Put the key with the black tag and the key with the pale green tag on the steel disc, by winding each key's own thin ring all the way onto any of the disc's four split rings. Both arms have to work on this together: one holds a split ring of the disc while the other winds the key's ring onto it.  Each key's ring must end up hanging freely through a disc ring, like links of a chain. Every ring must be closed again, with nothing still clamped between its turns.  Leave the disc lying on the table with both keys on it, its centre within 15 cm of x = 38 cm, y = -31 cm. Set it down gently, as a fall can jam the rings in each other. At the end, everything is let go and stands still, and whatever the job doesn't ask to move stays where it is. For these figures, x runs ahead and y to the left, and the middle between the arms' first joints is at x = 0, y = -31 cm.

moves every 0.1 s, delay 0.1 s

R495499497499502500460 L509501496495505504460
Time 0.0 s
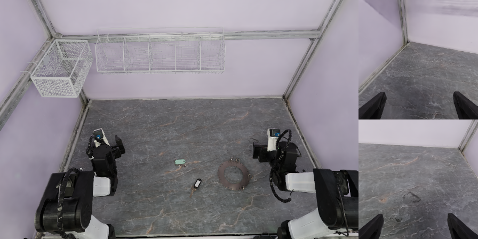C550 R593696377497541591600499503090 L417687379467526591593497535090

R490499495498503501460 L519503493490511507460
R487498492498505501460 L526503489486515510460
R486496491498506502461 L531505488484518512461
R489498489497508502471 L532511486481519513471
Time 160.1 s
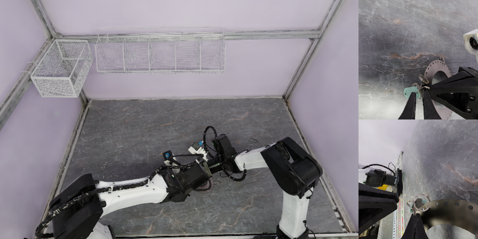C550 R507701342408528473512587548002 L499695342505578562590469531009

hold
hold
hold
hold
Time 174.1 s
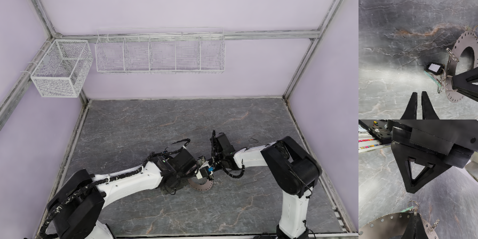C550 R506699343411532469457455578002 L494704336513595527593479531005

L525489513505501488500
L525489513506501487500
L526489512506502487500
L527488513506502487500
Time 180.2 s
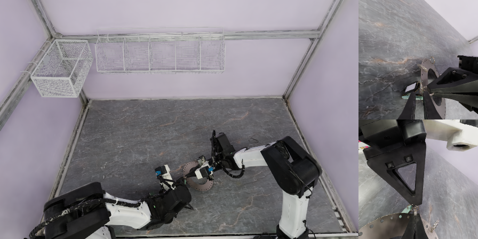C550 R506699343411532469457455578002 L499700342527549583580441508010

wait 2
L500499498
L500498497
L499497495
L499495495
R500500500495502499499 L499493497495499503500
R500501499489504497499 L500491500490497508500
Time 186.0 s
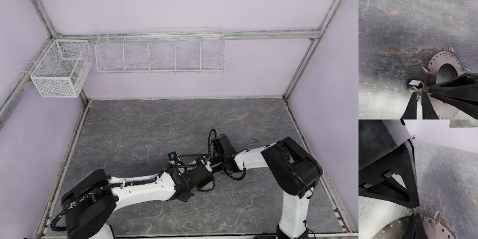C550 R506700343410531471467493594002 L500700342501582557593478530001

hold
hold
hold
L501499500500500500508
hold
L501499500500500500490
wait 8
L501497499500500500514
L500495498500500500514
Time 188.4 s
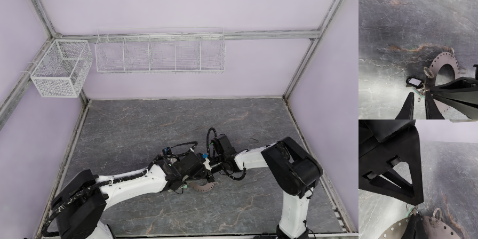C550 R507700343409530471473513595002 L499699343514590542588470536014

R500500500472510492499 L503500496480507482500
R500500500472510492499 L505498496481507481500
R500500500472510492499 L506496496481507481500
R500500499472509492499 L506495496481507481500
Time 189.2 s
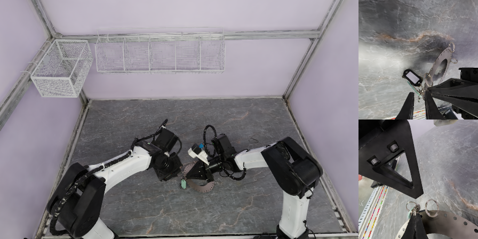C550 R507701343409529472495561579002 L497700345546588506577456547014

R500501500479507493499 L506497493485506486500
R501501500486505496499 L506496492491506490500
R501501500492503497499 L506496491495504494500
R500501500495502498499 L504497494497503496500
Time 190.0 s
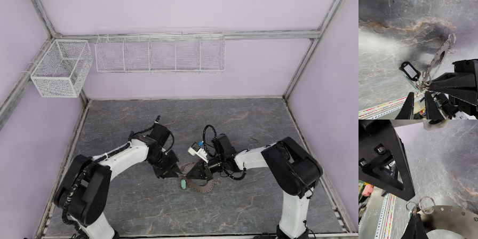C550 R507701342408529472503575566002 L499699344557582493573453549014

hold
hold
hold
hold
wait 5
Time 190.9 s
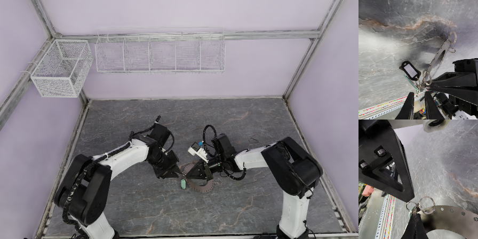C550 R507701342408529472503575566002 L499700343557582493573453549014

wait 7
L500502499500502495500
L501504499499505491500
L503506497498507486500
L503507497498508484500
L505505496499507487500
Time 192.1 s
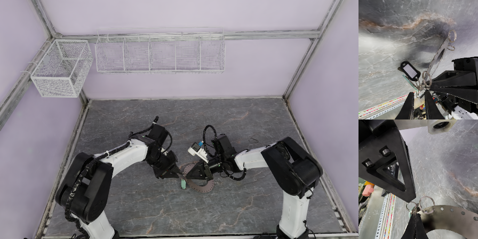C550 R507701342408529472503575566002 L499701343564576488571448548014

L507502497501505491500
L508500497502503494500
L506501497501502496500
L504502497500501497500
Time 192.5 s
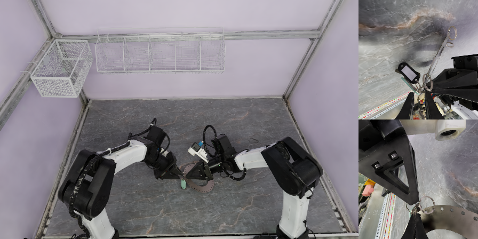C550 R507701342408529472503575566002 L500702343568573487569444545014

L503501497
L503502497
L502502496
L502502496
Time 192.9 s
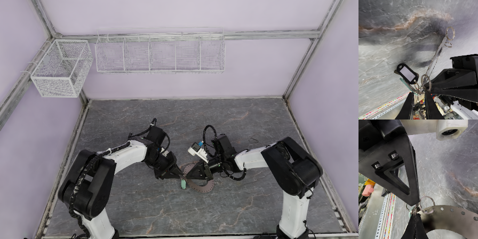C550 R507701342408529472503575566002 L500702343568572487568443545014

L502501496
L502500498
hold
hold
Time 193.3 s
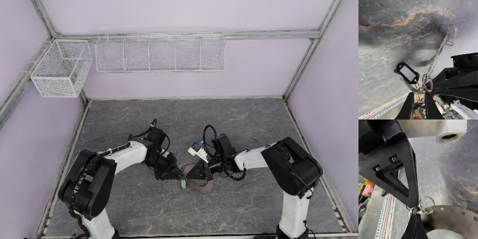C550 R507701342408529472503575566002 L501702343569571487568442545014

hold
hold
L499501499500500500495
L499502499500500500495
L499502499500500500495
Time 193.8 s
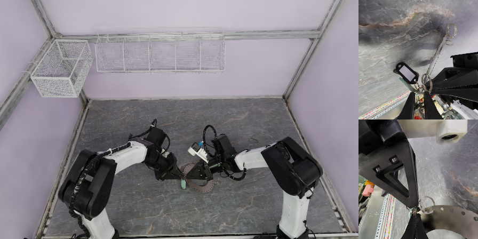C550 R507701342408529472503575566002 L501702342569571486568442545008

L499500500500500500495
L499500501500500500495
hold
hold
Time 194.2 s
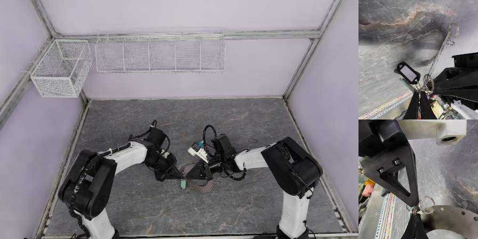C550 R507701342408529472503575566002 L501703342569571486568442545002

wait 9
L500499502503501508499
R500500500501500500499 L500498503506502515499
R500500500502499500499 L499498505509503522499
L498498506511504525499
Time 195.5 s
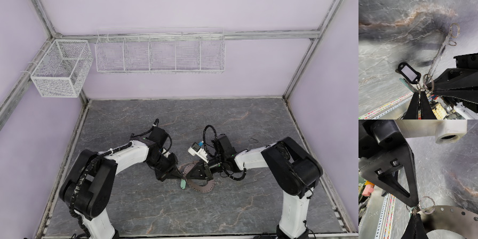C550 R507701342408529472503575567002 L501702342562578487575448541002

R500500501503499500499 L497498507512504525499
L497498508513504525499
L496498508510502518499
R499500502 L495499508508500512499
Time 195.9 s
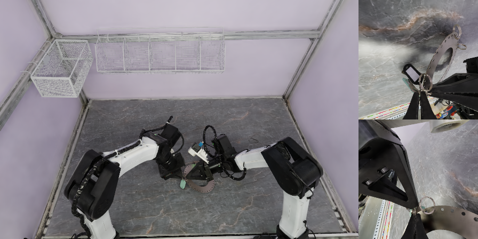C550 R507701342409529472502573568002 L501702342541591491588464531002

R499499502 L495499507505498506499
R499499502 L496499507504498504499
R499499502 L497498507504498503499
R499498502 L497498507504498503499
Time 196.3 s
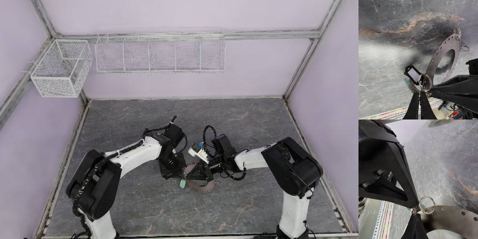C550 R507701342409530472503573568002 L501702343539592492588465530002

R499498502 L498498506503498503499
L499498504502499502499
L499499502
hold
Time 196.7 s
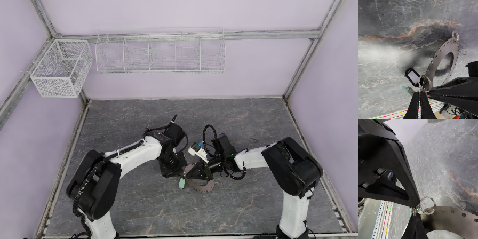C550 R507701343409530472503573569002 L501702344537593495589466530002

hold
hold
R500500499497501500499 L499500500506498503499
R500500499494502499499 L500500500511496506499
R500500499490503498499 L499499500516494507499
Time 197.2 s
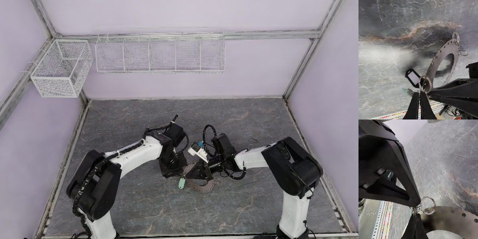C550 R507701343409530472503573568002 L501702344534594499590468530002

R500500499489504498499 L498499500519492506499
R500500499488504497499 L497499502520491505499
R500500499488504497499 L497501503520491505499
R500500499488504497499 L497502504520491505499
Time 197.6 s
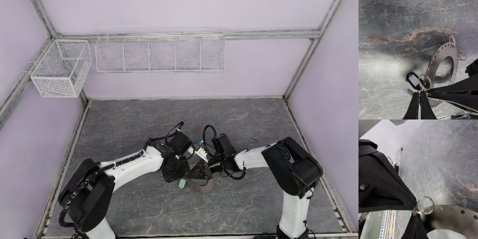C550 R507701342409530473508579560002 L501702344527594518590468529002

R500500499487504497499 L497502504521491505499
R500500499490503498499 L497502504515493503499
R500499499493502500499 L496501504509495502499
R500499499496501501499 L496501504504497500499
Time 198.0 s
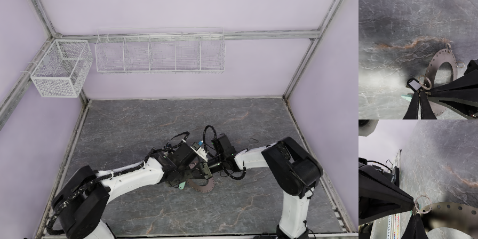C550 R507702342409530473512584553002 L501702344521592534590468529002

R500499498497501501499 L497501503503498500499
R500499497 L497502502503498500499
R500499497 L497502502
R501499497 L498502501
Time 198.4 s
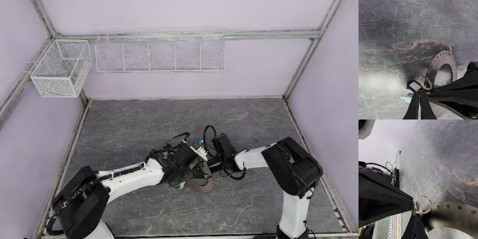C550 R507702343408530474514585552002 L500702345521591536590467530002

R500498497 L498501501
R500498497 L498501501
R500499496 L497501500
R500499496 L498501500
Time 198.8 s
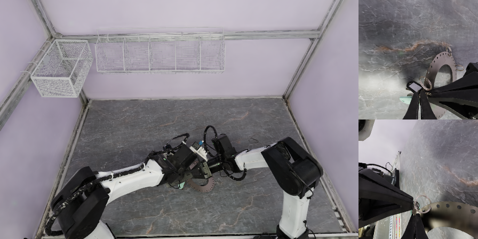C550 R507702343408530475514585551002 L501702345521590537590467530002

R500498497
R500498497
R500498497
R500498497
R500498498
R500498498
R500499498
R500499498
R500499498
R500499498
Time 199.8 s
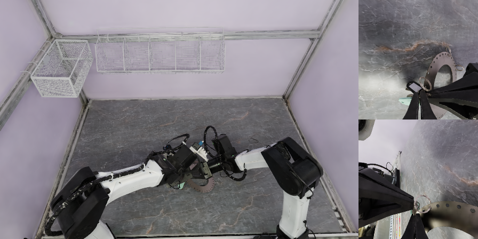C550 R507702342408530474513585551002 L501702345521590537590467529002

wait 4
L499499501505498502499
L500498501511496504499
R500499499499500500499 L499498501517494506499
L497498503520493506499
R499500501498501499499 L497499505521492506499
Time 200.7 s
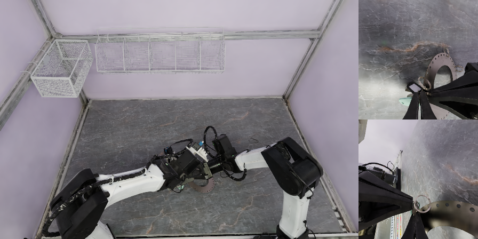C550 R508702342408529473512586550002 L501701344516586548591468528002

R499499502 L497498506522491505499
R499499503 L497499506522491505499
R499499502498501499499 L497499506522490505499
R499499503 L497499507517492504499
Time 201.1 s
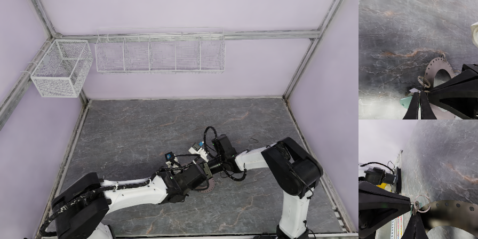C550 R508702341408529473512586550002 L501700343508576564591468527002

R499500503 L497500508511494503499
R499500503 L497500508507496501499
L498501506504497501499
R501502500 L499503505503498501499
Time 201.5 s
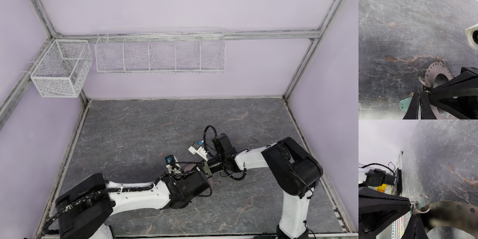C550 R507701343408528473512586549002 L500699344504571570590467527002

R501503499 L499504504502498501499
R501503498 L499503503
R500502498 L499503503
R500502498 L499503503
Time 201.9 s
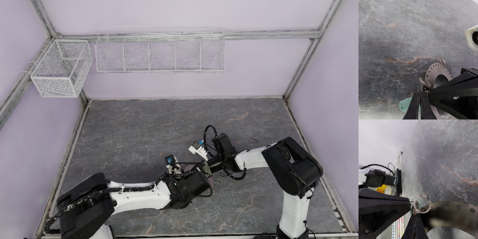C550 R507701343408529474513586549002 L500699344504570571590467528002

R500502498 L499503503
R500502498 L499502503
R500501498 L499502503
R500501498 L499502503
L499502503
R500501499507498502499 L498501503503498501499
R500501499514495504499 L499500502505498501499
R500501499521493506499 L499499501506497502499
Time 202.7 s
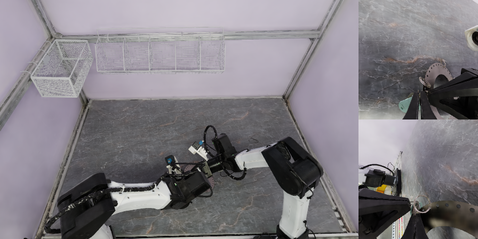C550 R507701343408529474512585551002 L500699344503570572590467528002

R500501499526491507499 L499497501506497501499
R500501499528491508499 L499497501506497501499
R500501500529490508499 L499497501506497501499
R500501500529490508499 L499498501506497502499
